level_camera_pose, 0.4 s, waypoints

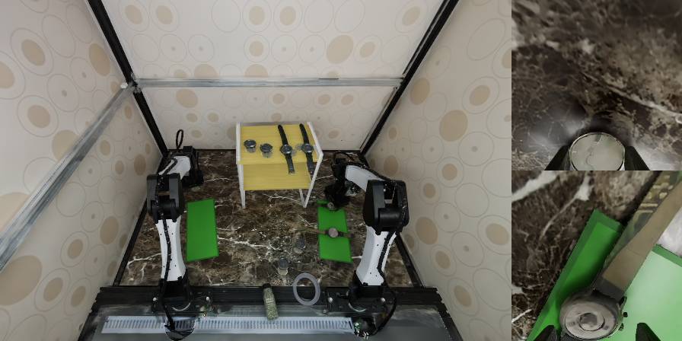R 362 844 497, 1 100 -5, 37 -6 -93, 55. L -298 859 604, -7 99 14, 93 1 36, 39. Camera 876, 1 77 64, 100 -1 0
R590711374501600495537494407055 L426715401493599514593501536039

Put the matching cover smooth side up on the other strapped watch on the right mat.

R581697367489599510544514411054 L432699396500599511592496539035
